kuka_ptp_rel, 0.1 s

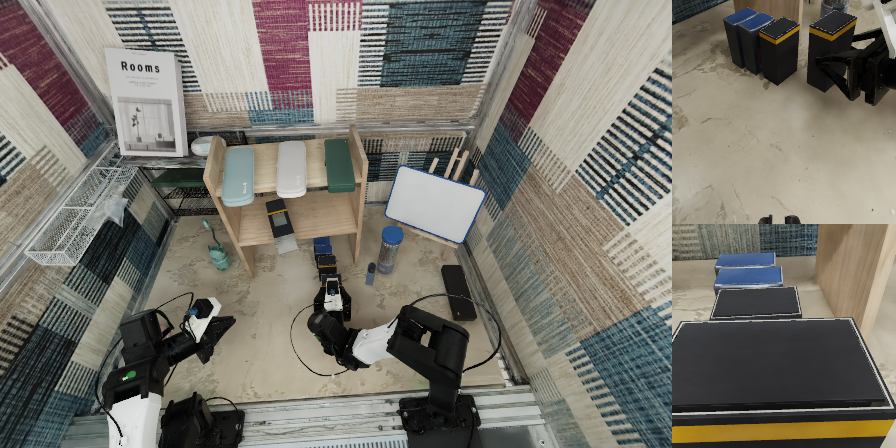R joints 61 105 39 40 58 23, 318 -39 99, 97 -1 -25, -1 -100 -1, 61. L joints 18 34 37 -49 56 43, 196 218 211, 60 -67 -43, -75 -66 0, 6. Camera -83 -31 900, 64 -4 -77, -6 -100 0

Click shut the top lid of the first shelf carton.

R: PTP_REL {A1 -0.59, A2 3.40, A3 0.49, A4 4.30, A5 -0.37, A6 -1.65}
R: GRIP(58.3)
L: GRIP(6.0)
